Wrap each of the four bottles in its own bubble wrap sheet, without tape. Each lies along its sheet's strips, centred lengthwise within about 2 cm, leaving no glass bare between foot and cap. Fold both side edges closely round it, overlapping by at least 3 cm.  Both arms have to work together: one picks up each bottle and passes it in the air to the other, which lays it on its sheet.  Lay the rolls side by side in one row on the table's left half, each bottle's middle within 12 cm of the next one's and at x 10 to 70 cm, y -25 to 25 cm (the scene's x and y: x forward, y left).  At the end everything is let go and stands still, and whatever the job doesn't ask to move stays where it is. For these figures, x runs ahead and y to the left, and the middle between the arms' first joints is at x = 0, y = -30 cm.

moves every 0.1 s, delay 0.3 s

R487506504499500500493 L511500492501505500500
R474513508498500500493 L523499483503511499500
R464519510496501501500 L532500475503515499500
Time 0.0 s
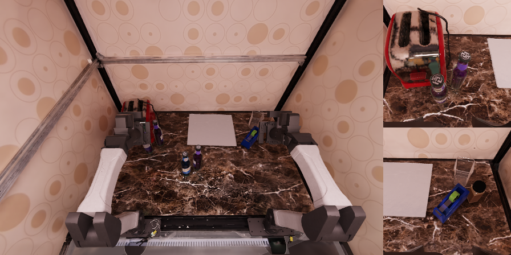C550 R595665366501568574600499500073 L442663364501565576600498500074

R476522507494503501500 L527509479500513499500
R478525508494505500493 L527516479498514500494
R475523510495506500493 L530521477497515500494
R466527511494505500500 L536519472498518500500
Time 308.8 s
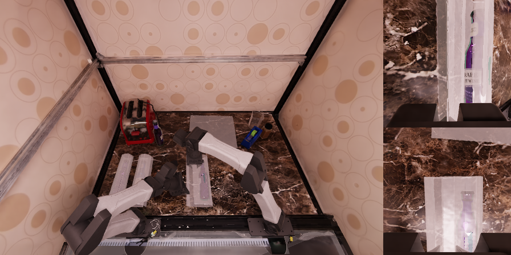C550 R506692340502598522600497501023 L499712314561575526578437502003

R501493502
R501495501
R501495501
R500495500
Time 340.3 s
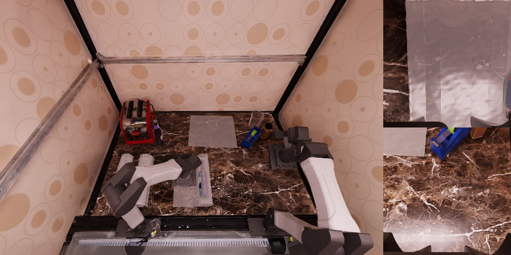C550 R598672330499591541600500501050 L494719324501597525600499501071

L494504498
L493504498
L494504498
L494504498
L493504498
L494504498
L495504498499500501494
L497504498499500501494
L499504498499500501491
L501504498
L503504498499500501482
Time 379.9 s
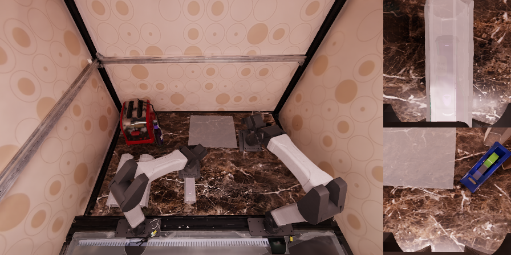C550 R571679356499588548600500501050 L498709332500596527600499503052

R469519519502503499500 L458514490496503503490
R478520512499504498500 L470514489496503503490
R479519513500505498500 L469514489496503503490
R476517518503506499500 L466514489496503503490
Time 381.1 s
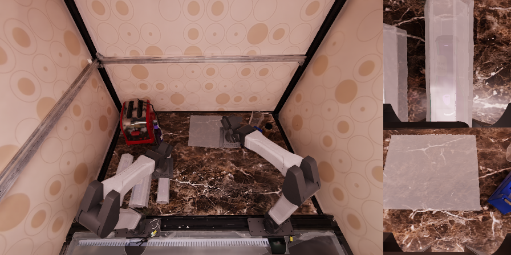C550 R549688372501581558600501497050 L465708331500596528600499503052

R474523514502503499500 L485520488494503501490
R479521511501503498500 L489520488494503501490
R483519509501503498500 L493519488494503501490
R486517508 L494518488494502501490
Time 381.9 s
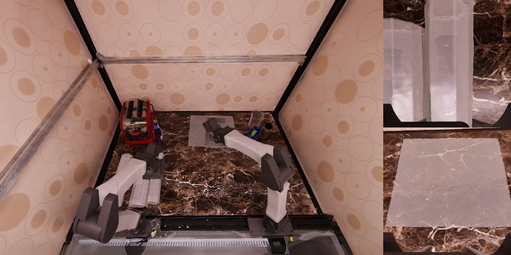C550 R533699381503578563600500495050 L455710331500596529600500501052

R493513502 L495519488494500501490
R496512499 L495521488494500501490
R498512498 L496521488494500501490
R498512498 L497520486493500501490
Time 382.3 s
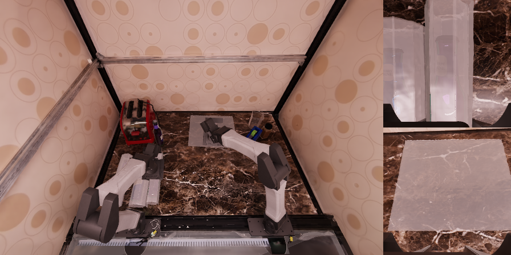C550 R531700383503577563600500495050 L454711331500596528600500500052

R498512498 L497518486493500501490
R498512498 L498518487493500501490
R498511498 L498518487493500501490
R499506499 L498518486493500501490
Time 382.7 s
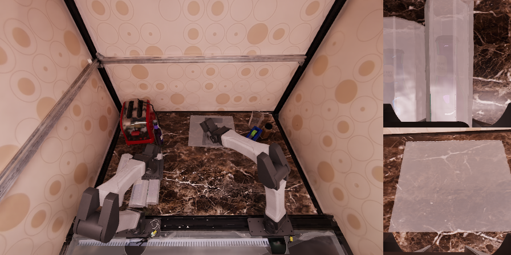C550 R531700383503577564600501495050 L454712331500596529600500500052

L498515487494500501490
L498511491495500501490
L499506496
L499503499
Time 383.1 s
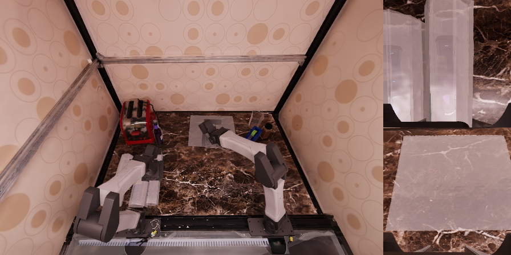C550 R530703383504578563600499494050 L453714330500596527600500500052

L500503499
L500503499
L500502499
L500502499
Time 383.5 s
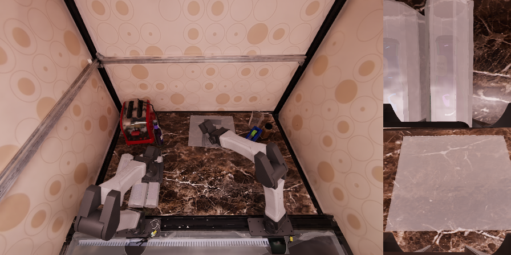C550 R530703383504578563600499494050 L453716328500597525600500500052

L500502499
L500502499
L500502499
L500502499
L500502499
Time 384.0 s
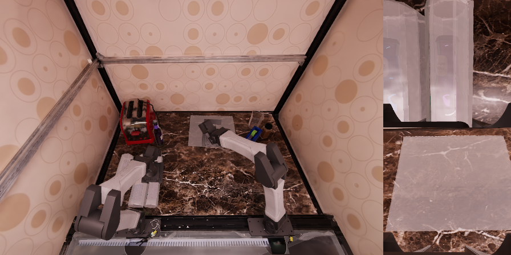C550 R530703383504578563600499494050 L453716328499597525600501500052

L500501499
R500509511497499500500 L500501499
R500517522495499500500 L500501499
R500523527494498500506 L501501499499500500508
R505526526492498500506
R504520517494498500500 L500501499499500500522
R501515510496497501500 L500501499499500500522
R499511503498496501500 L501492501504500499511
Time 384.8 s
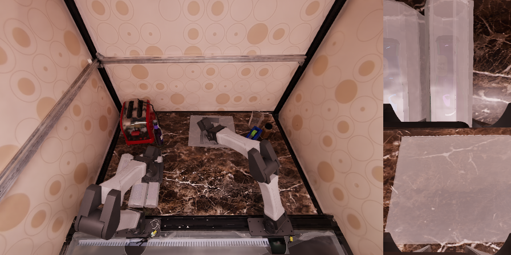C550 R529708390505579560600499493054 L453716328499597524600501500052

R499510501498497502500 L500483504509500498500
R501512501498497501500 L500470504510500498500
R502516499498498500500 L500461502509500498500
R504519498497498500500 L499455503506500499500
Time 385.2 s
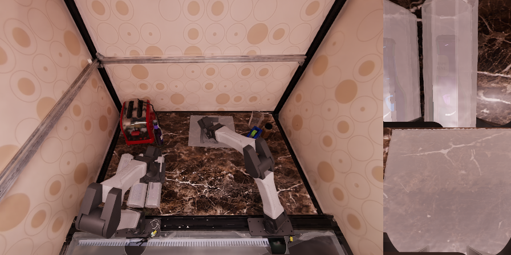C550 R529712393505581558600498493056 L453716329500597525600500500074

R506520496496498499500 L501449511508500499500
R507520493496498499500 L501456513508500499500
R508518493495498499500 L499463510507500499500
R508516492495498498500 L497468506506500500500
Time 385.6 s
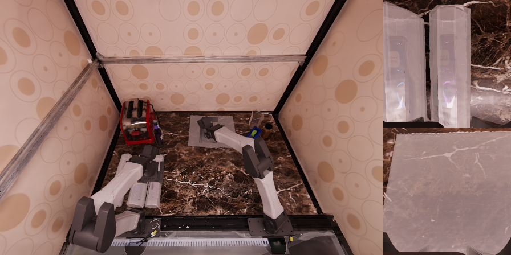C550 R528713395503580560600500494056 L453707327501596527600499500074

R508514493495498499500 L496468506506500500500
R507513493496498499500 L497472507506500500500
R507513493496498499500 L497474507506500500500
R506510495497499499500 L496477505506500501500
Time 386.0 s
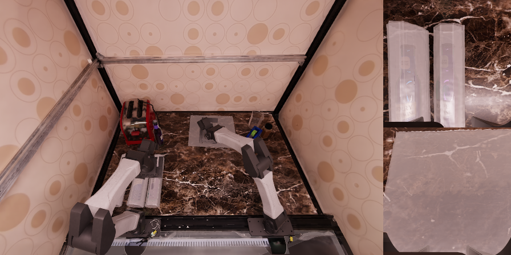C550 R528715395503580560600501494056 L453699328501596529600499500074

R503505497 L496478505506500501500
R501503499 L495478505506500501500
R501503499 L495477505506500501500
R501502498 L495477505506500502500
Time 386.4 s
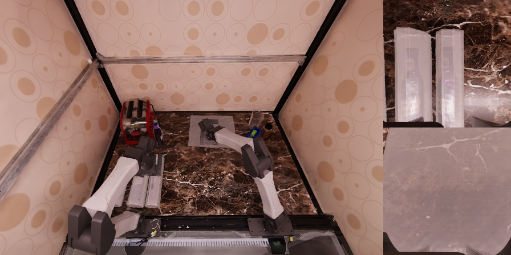C550 R529717394503582558600500495056 L452694329501595530600499500074

R501502498 L495479505506500501500
R501502498 L496482504506500501500
R502502499 L496485503506500501500
R502502499 L497486503505500501500
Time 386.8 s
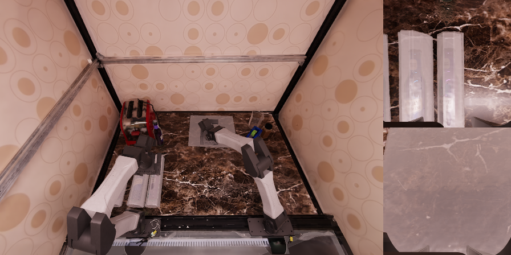C550 R529718394503582558600499495056 L452692329501595531600499500074

R501502498 L497486503505500501500
R502502499 L497486503505500501500
R502502499 L498488503505500501500
R502502498 L498493502503500501500
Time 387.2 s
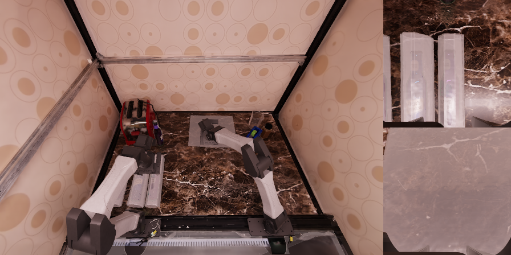C550 R529718394503581558600499495056 L452691330501595531600499500074

R501502499 L499498500
R502502499
R502502499
R502502499
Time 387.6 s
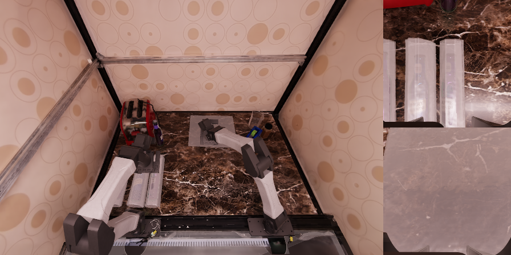C550 R529718394503581558600500495056 L451688330500593536600500500074

R502502499
R502502499
R502502499 L500478509510501499494
R502502499 L499457519520502499494
R502502499 L498442529528503499492
R501502499 L497441533530504499495
R502502499 L496456539525504500500
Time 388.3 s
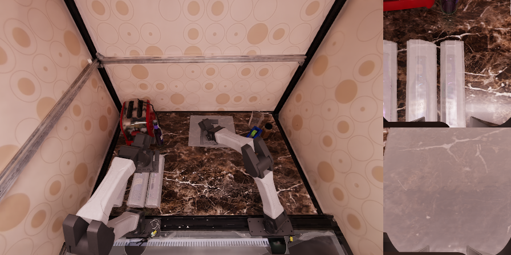C550 R529718394503581558600500495056 L451685332500592540600500500067

R502502499 L496468542520503501500
R502502499 L498483548515503501500
R501502499 L499493554511504500500
R502502499 L500502557508504500500
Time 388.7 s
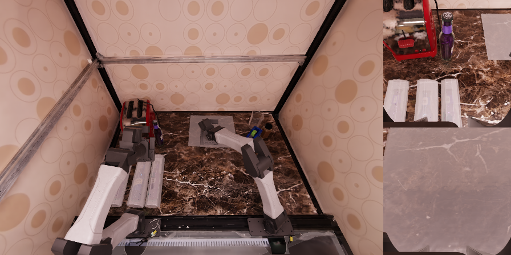C550 R529718394503581558600500495056 L450665344503572569600499497061

R501502499 L501504558508504500500
R502502499 L502502559509505499500
R501502499 L502501559509504499500
R501502499 L502503539505504499500
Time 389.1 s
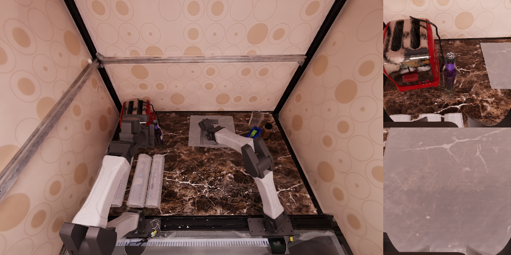C550 R529718394503581558600500495056 L449661363503559581600501496061

R501502499 L503506518501503500500
R501502499 L503505506499503499500
R501502499 L503503505
R501502499 L503503505
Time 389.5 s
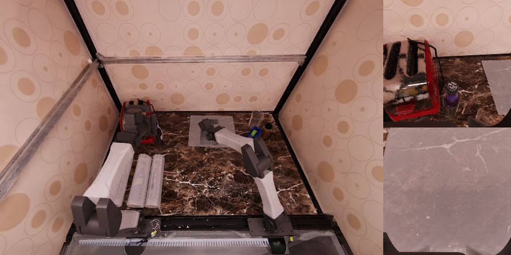C550 R529718394503581558600500495056 L448660379504551586600501494061

R501502499 L502504505
R501502499 L501504504
R501501499 L501502502
R501502499
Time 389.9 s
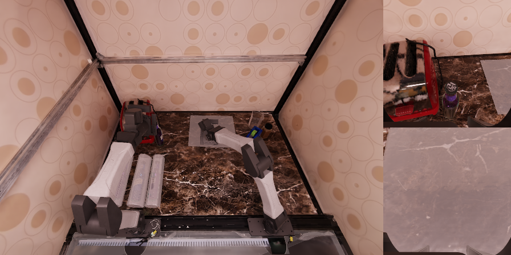C550 R529718394503581558600500495056 L449660379506551586600501493061

R501501499
R501501499
R501501499
hold
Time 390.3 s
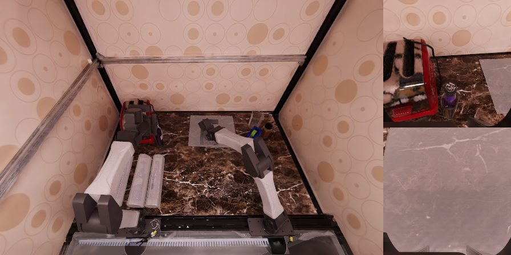C550 R529718394503581558600500495056 L449661380507551586600500492061

R500502492499499500500 L501511511
R498502485 L503521522
R498502486 L503523516
R495502482497498499500 L504529514496500501500
R493502479497498500500 L504529518
R492502474497497500500 L504532520497499501495
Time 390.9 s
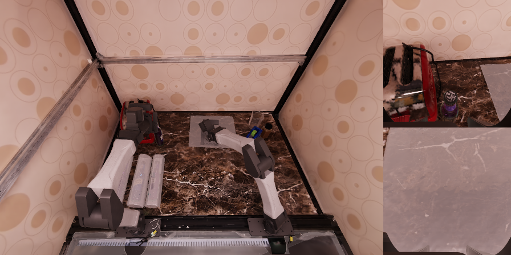C550 R530718393503581558600499495056 L450663385507549587600500491061

R489502470497497500500 L503535517496499501495
R485502470497496501500 L503526514497499501494
R483502470498496501500 L503520512
R481502465497496502500 L502515507497499501480
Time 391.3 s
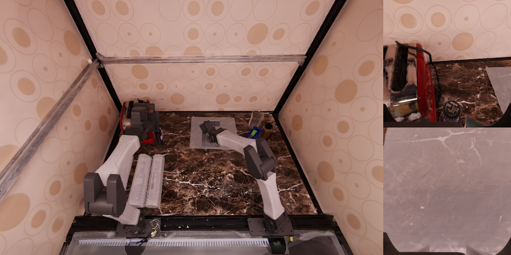C550 R532718389504582557600498496056 L450670393507549587600500491056

R481501460496496502500 L502507503498499500485
R479501453495496502500 L502500501500499500476
R478501449494497502500 L502499500500499500486
R477500446494498502500 L502500499500499500472
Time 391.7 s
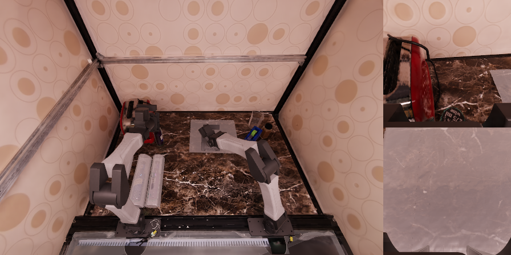C550 R531718382504583556600497497056 L450676397507551586600500491036

R478500446494498502500 L502500499500499500473
R479499446494498503500 L502500499500500500474
R481499446494498502500 L502500499500500500474
R481499447494499502500 L502485499
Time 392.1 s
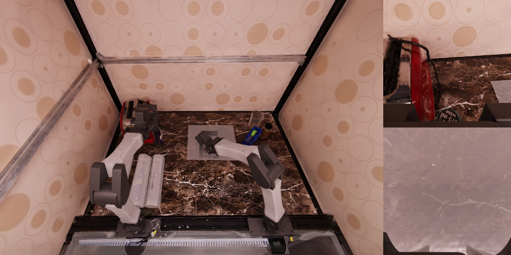C550 R527718368504585552600497498056 L450676397507551586600500491027

R481499449494499503500 L502470499
R483498460496498503500 L501466501
R484499459496498503500 L501452506506500499490
R484499454495498502500 L501438509508500499490
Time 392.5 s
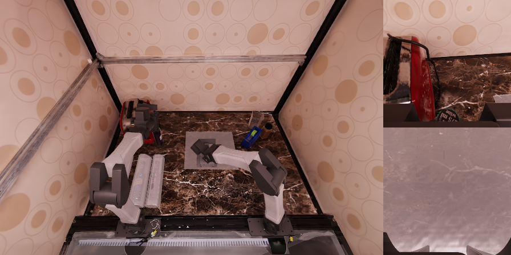C550 R523718354504588548600497498056 L450676396507554584600501492027

R485499458495498502500 L501440508509500499490
R483499456495498503500 L503439507510500499490
R484499453495499503500 L503442501508501499490
R485499457495498502500 L503452499507501499490
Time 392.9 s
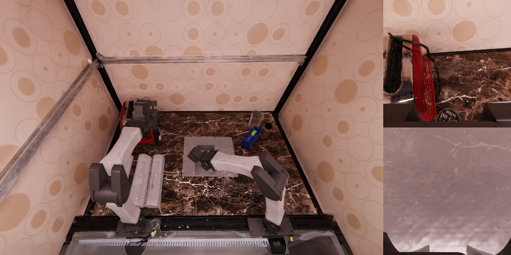C550 R521718343504589545600497498056 L450669395507558581600501492027

R484499455495498503500 L508457491508503499490
R485500453494498503500 L513462481508506499490
R486500456494498503500 L513466477507506499490
R486500454494498503500 L515458469509508499490
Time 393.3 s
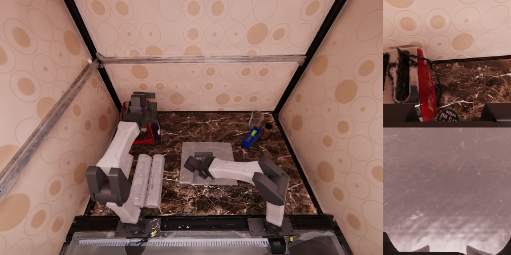C550 R518718332504591542600497498056 L451658396507557582600501491027

R486500452494498503500 L516456459510509498490
R487500457494498502500 L514463462508509498490
R487500461494498503500 L516469461507510498490
R488500464494498503500 L518474460506511499490
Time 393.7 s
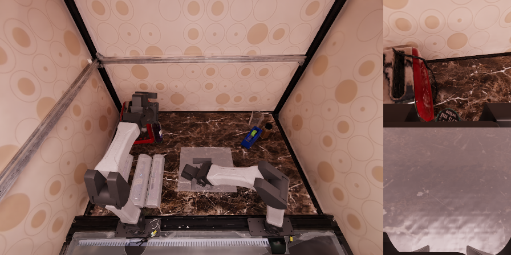C550 R516718322504591541600497497056 L454655391510557581599501488027

R489500468494497503500 L515480464505510499490
R489501466494497502500 L517476462506510499490
R489501465494497502500 L517474460507511499490
R489501468494497502500 L514477464506509499490
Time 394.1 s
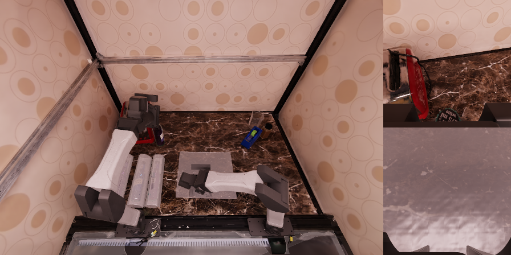C550 R514718315504592539600497497056 L459650380516556581598500480027

R489493474495497505500 L514476464506510498490
R489486480495497507500 L513478467506509498490
R489481482496497509500 L513481465505509499490
R489481485497497508500 L510483473505507499490
